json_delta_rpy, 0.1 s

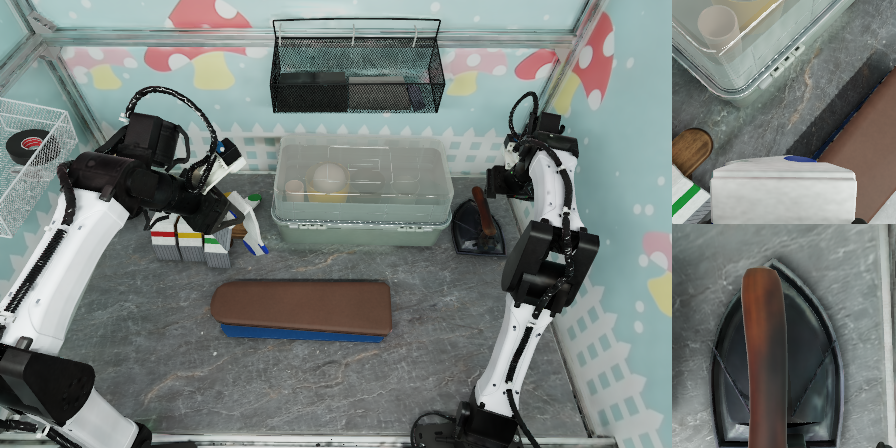R 493 -478 166, 39 -5 -92, -14 -99 0, 66. L 362 124 305, 36 -52 -77, -79 -61 4, 55. Camera -114 -30 871, 61 -6 -79, -7 -100 2

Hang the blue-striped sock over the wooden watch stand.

{"left": {"position": {"x": 10.7, "y": 6.2, "z": 4.0}, "rotation": {"roll": -0.6, "pitch": -0.8, "yaw": 3.8}, "grip": 0.15}}
